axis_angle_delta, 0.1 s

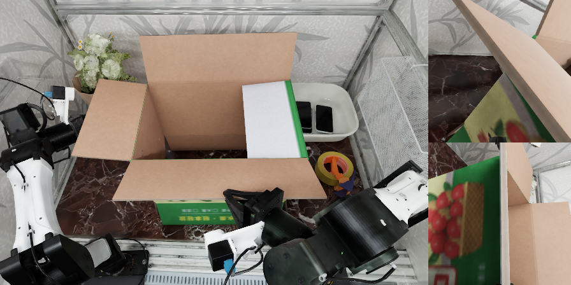R 38 -41 431, 68 67 -30, 42 -1 91, 5. L 312 280 347, 67 -71 -21, -55 -66 50, 0. Camera -143 -19 878, 56 1 -83, -3 -100 -3

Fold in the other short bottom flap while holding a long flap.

right gripper: 0.0
left position: -0.3 -0.8 2.4; rotation: -0.51 -0.28 -0.81 7.4; gripper: 0.0
